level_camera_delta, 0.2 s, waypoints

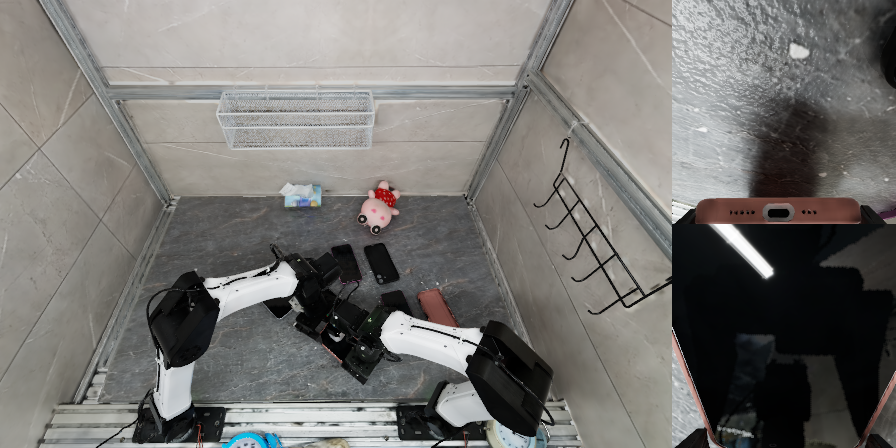R 73 859 253, -5 100 3, 60 1 80, 72. L -21 832 325, 31 92 -24, 60 1 80, 75. Camera 888, 0 77 64, 100 0 0

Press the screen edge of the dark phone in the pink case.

R505503497499500497499 L501516501500500501498
